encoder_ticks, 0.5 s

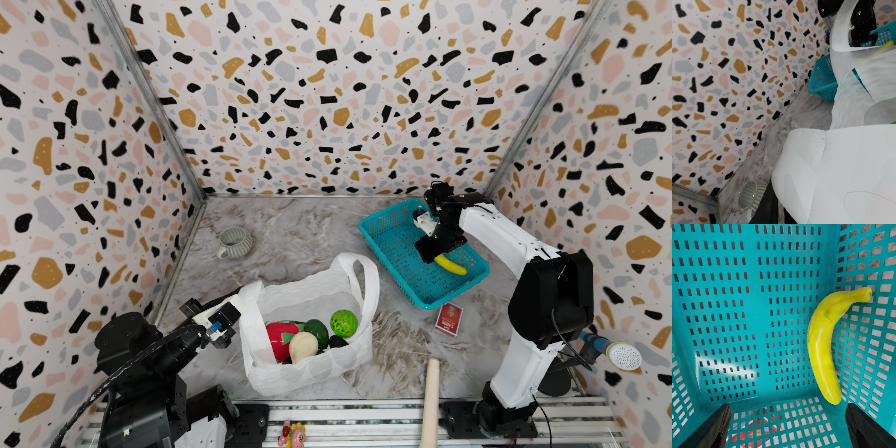R joints 12 110 93 -64 9 -15, 396 -249 123, 18 -13 -97, 42 -89 20, 82. L joints 24 19 38 -37 56 51, 184 235 302, 82 -55 -16, -53 -62 -58, 6. Camera -54 60 794, 64 -2 -77, -1 -100 1
2185,3301,3101,1323,2156,1881,82,2322,2266,2481,1625,2686,2633,6

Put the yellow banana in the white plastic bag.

2160,3292,3085,1364,2192,1846,83,2322,2266,2481,1625,2686,2633,0
